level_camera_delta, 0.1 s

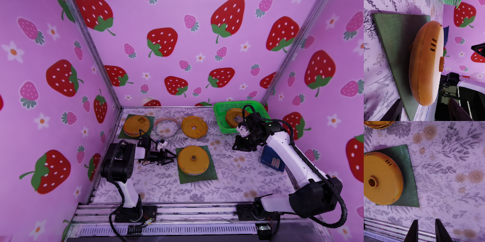R 285 687 387, -29 94 18, 96 29 -1, 21. L -53 819 393, 95 30 4, 30 -95 -3, 57. Camera 874, 0 77 64, 100 0 0

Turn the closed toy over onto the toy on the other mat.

R500500500500500500499 L498507493495499497501
